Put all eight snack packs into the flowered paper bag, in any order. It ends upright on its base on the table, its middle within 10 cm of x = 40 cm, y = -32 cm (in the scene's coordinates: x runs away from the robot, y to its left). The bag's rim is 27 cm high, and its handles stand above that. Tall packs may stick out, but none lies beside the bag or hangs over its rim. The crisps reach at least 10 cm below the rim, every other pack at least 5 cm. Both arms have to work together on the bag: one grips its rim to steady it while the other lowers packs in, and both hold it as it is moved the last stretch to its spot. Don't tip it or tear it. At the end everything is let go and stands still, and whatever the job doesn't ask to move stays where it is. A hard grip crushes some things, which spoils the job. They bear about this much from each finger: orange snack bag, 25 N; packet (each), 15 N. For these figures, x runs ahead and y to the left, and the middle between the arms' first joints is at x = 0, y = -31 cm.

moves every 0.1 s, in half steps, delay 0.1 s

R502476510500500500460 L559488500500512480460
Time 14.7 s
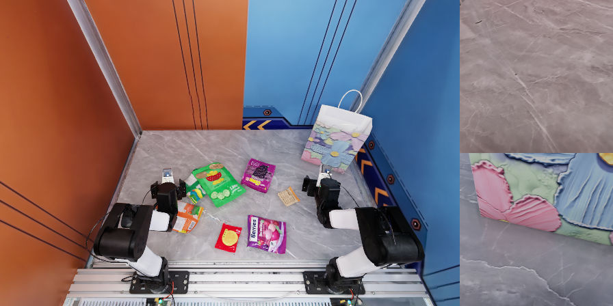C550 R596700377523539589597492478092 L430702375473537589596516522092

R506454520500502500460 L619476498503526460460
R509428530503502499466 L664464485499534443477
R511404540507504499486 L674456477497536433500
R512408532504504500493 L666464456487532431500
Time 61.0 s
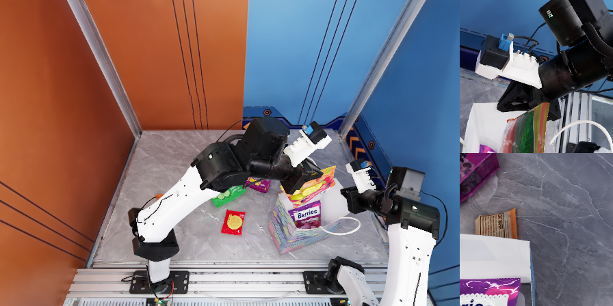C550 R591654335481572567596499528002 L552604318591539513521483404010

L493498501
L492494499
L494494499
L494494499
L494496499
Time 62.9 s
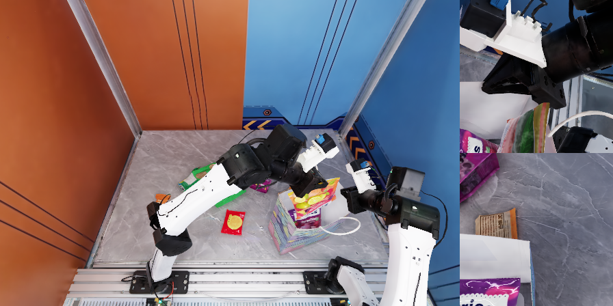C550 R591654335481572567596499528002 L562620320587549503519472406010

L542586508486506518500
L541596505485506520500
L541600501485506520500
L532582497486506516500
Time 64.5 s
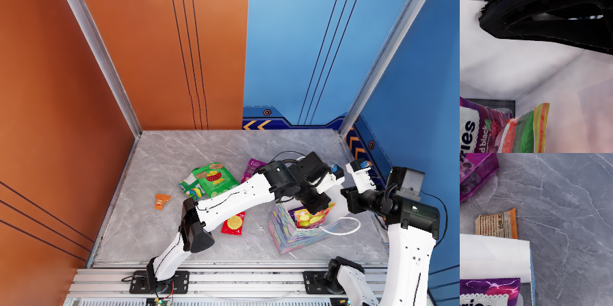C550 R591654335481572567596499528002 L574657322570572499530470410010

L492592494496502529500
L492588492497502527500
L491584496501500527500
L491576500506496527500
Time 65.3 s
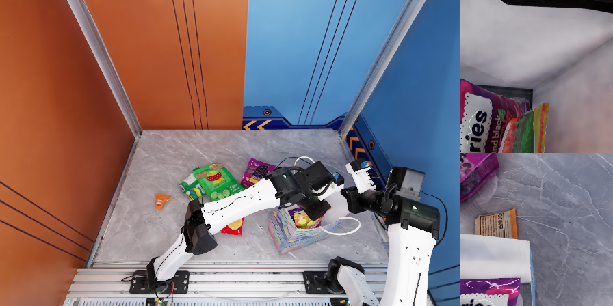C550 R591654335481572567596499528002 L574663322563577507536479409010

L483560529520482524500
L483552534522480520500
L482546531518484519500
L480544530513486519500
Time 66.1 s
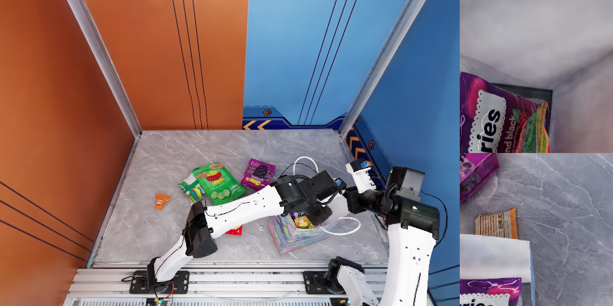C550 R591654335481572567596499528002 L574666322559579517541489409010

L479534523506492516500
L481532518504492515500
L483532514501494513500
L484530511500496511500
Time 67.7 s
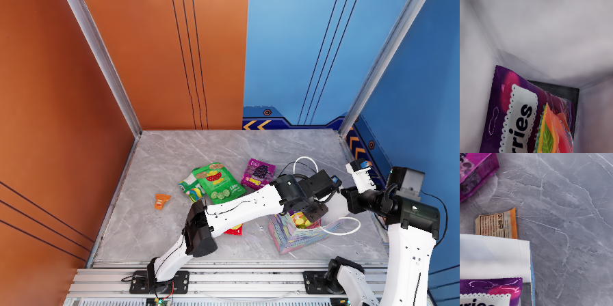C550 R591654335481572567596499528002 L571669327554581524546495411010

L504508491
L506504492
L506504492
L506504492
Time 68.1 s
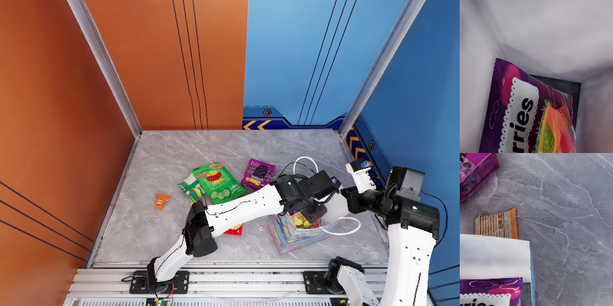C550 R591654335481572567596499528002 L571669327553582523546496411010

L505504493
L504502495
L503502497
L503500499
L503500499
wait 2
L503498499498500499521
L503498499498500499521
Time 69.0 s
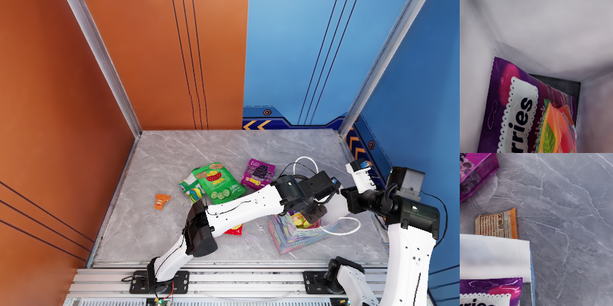C550 R591654335481572567596499528002 L570671326551583523546496411019

L506488501500500496512
L517452505505502483500
L522430505509502475500
L521432507508502477500
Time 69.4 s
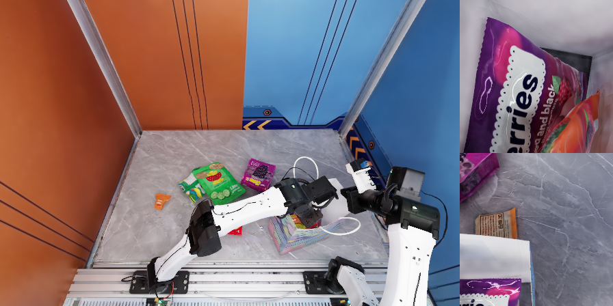C550 R591654335481572567596499528002 L569679326545587520547496412030

L517436505507502479500
L511442505505502483500
L506422501506502481500
L499410497507502484500
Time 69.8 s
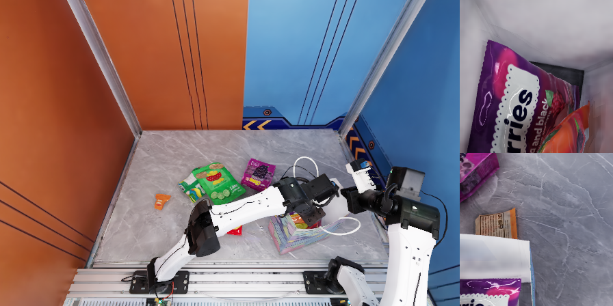C550 R591654335481572567596499528002 L571672326551583521546494411030

L487408494509506484500
L474418490510510491500
L461432485512514497500
L458440481514518498500
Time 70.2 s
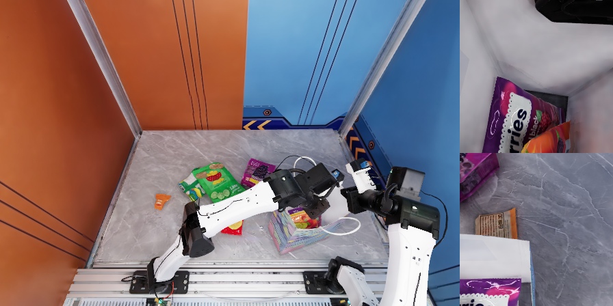C550 R591654335481572567596499528002 L569654325562575524543494410030

L456442487512516497500
L456446491511514494500
L454444510505504489500
L445448530498494484500
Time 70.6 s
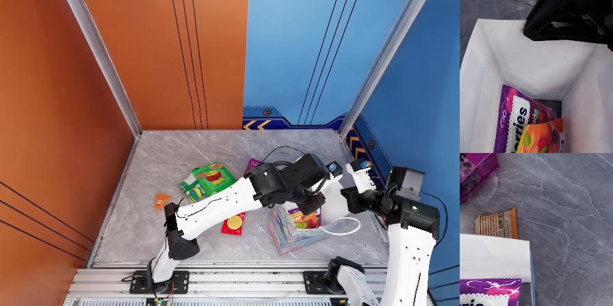C550 R591654335481572567596499528002 L562639322570567524536496407030

L430446563491476476500
L417446584485466469500
L408458595479456464500
L404470602475450463500
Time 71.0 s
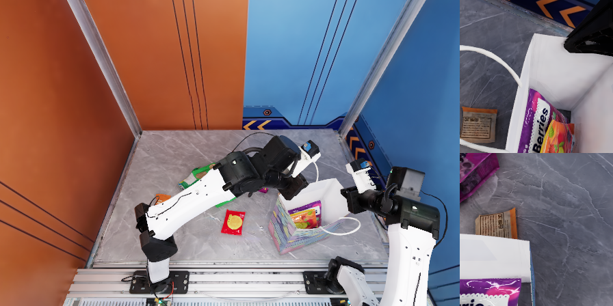C550 R591654335481572567596499528002 L547627333575558533549486414030

L403500606472446464500
L405522607470446465500
L403552606468446468500
L402564603468446468500
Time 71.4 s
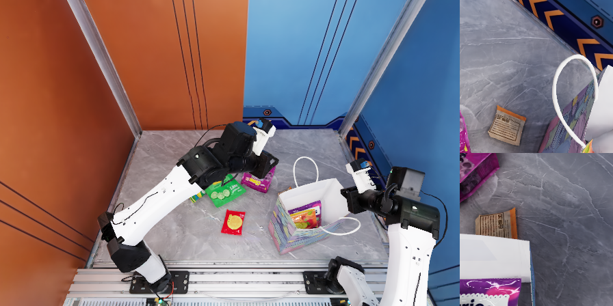C550 R591654335481572567596499528002 L526626349572550549568467435030

L400578593470446469500
L398586588472446470500
L395594578473446473500
L391598572473446473500
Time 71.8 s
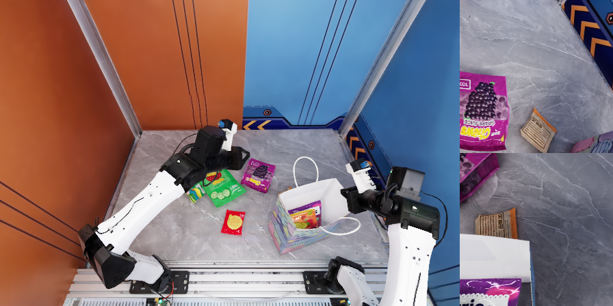C550 R591654335481572567596499528002 L507638361561550562578449464030

L390606561473446473500
L388610551475446473500
L387614537476448474500
L387616529476448474500
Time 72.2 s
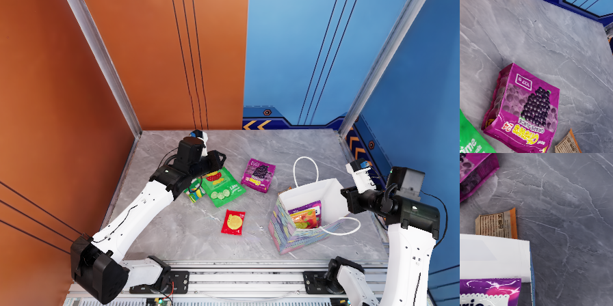C550 R591654335481572567596499528002 L487655368547552571578437494030

L387620518479448473500
L389620510479448473500
L393618499481450474500
L398612492483452475500
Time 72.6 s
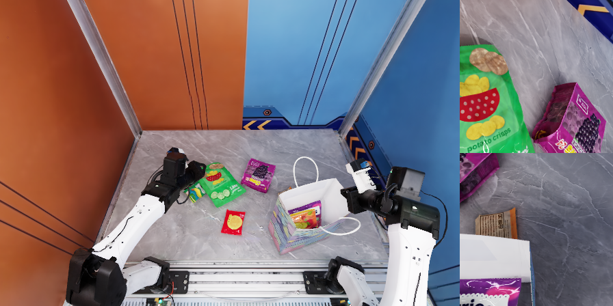C550 R591654335481572567596499528002 L467672368533556576567430523030

L412602487484458477500
L422594483485462480500
L436584482488466482500
L442580479488470484500
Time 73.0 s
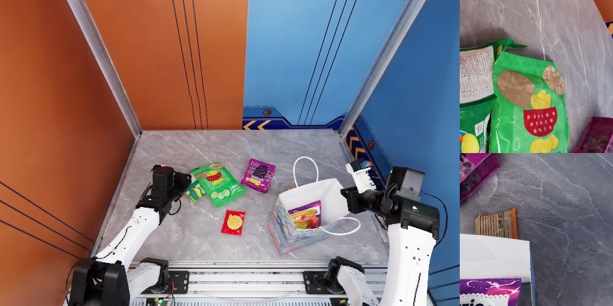C550 R591654335481572567596499528002 L453685365521558579553425540030

L463560486490480489500
L479540493492488492500
L495528498495494496500
L495530496495496498500
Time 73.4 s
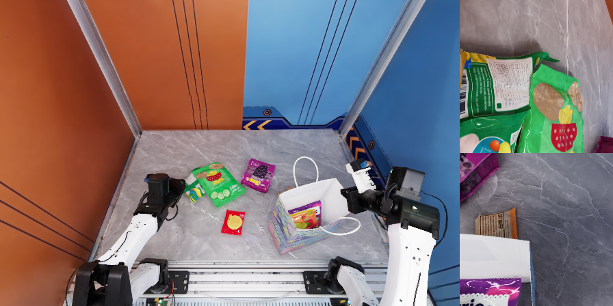C550 R591654335481572567596499528002 L449688364518557580546423545030

L496534494491498500500
L495536491491498500500
L496532494491498500500
L495528496491498500500
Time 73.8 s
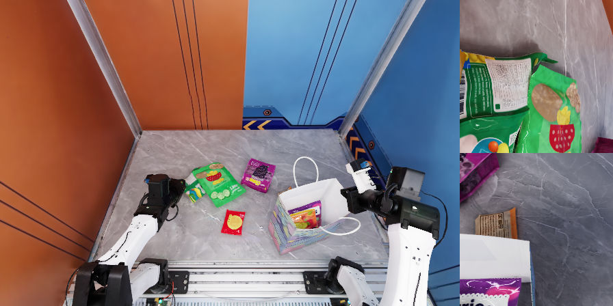C550 R591654335481572567596499528002 L449690364518558579545424546030

L496516498
L496506500
hold
hold
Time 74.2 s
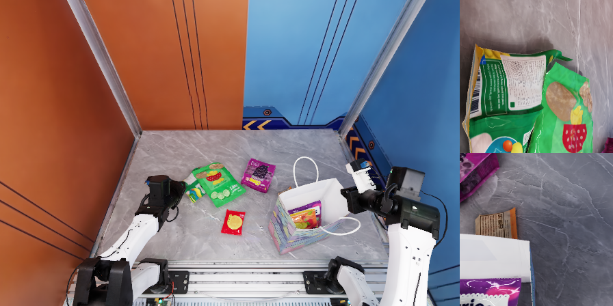C550 R591654335481572567596499528002 L449692363517560578545425548030

hold
hold
L498530504500504500520
L499560508500506500520
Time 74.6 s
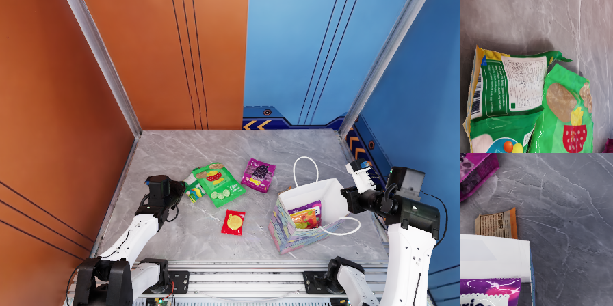C550 R591654335481572567596499528002 L448693364517560578545425548040

L500578509500508500511
L504570511504510502500
L509534524513508501500
L510512533517508501500
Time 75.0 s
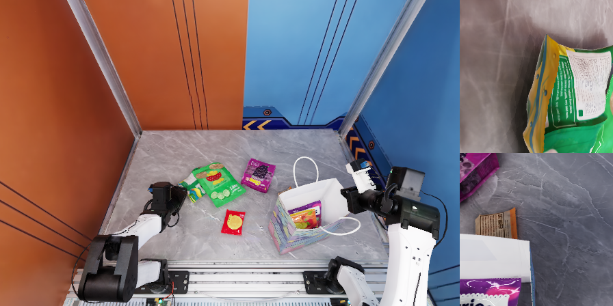C550 R591654335481572567596499528002 L447709363518565573545428553051

L514496543517506501500
L515492546514506502500
L517488547511506500500
L516480549511504500500
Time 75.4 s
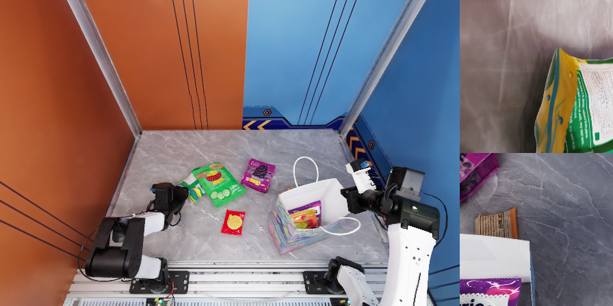C550 R591654335481572567596499528002 L448712367518563576545426550051

L516484542508504501500
L515484531508504501500
L514486528506504501500
L514486528506504501500
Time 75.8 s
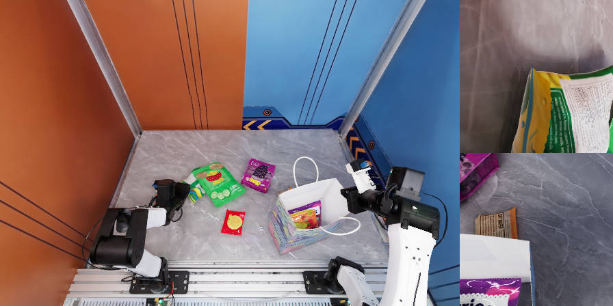C550 R591654335481572567596499528002 L449712371519562577546426549051

L514488532
L514488532
L514490528
L513490521
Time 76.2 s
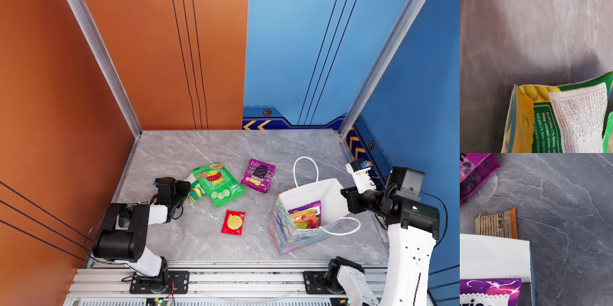C550 R591654335481572567596499528002 L449712374519561577546425548051

L511490514
L510490511
L510490511
L509490510
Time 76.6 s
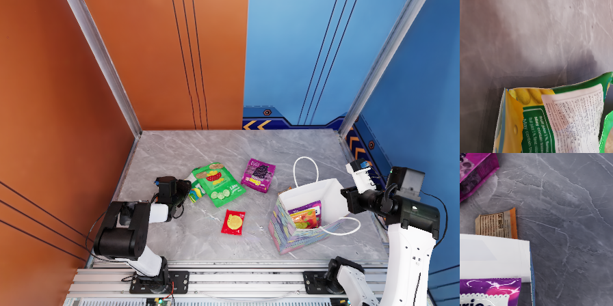C550 R591654335481572567596499528002 L450711375520560577546425547051

L503492508
L500496504
hold
hold
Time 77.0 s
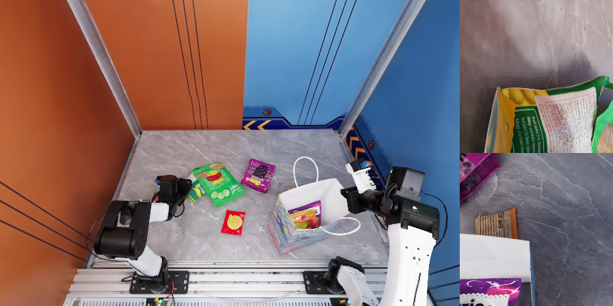C550 R591654335481572567596499528002 L450711376519560578547425546051

hold
hold
L502498501500500500491
L502498501500500500491
L502498501500500500482
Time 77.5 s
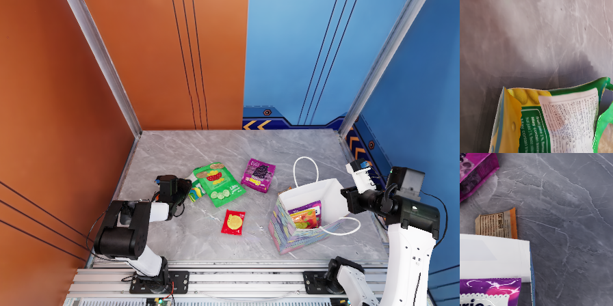C550 R591654335481572567596499528002 L450711376519560578547425547042

L500498500500500500482
L501500498500500500482
L500502496498500499482
L499512488496500500484
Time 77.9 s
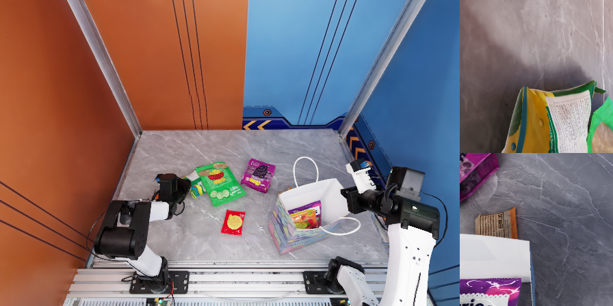C550 R591654335481572567596499528002 L451707379520556581546422543019

L498526479488500501487
L496540474483500503490
L496542474483500503491
L496540474483500503492
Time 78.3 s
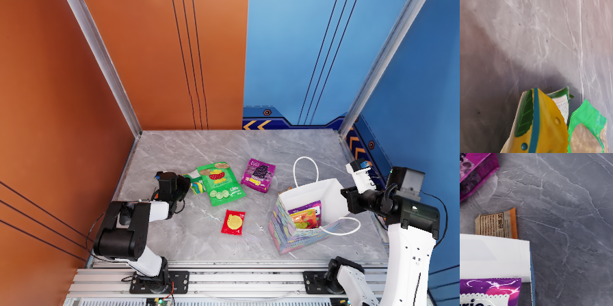C550 R591654335481572567596499528002 L451705380521553582545421540009

L496538474483500503495
L496538474483500503495
L498532479486500502493
L499528482488502501493
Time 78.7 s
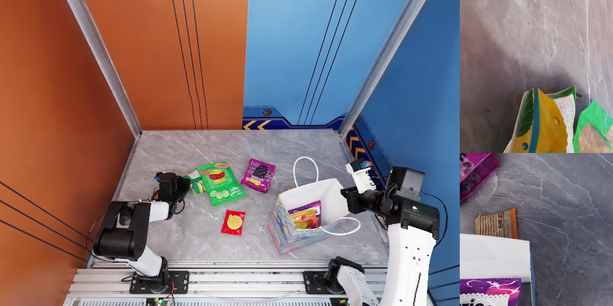C550 R591654335481572567596499528002 L450707378519556581546422543009

L501520487491502500493
L503512493
L504502500
L503498503
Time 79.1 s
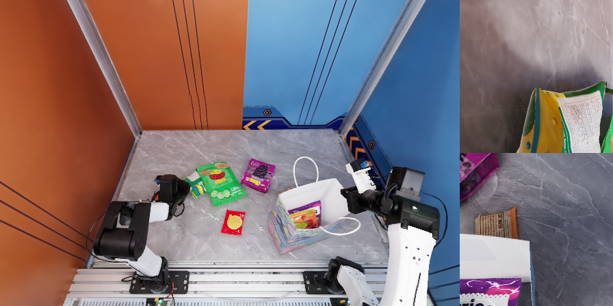C550 R591654335481572567596499528002 L450711376518561577547426548009

L504492506
L505486509507502499493
L504484511508502497493
L504482511510500498493
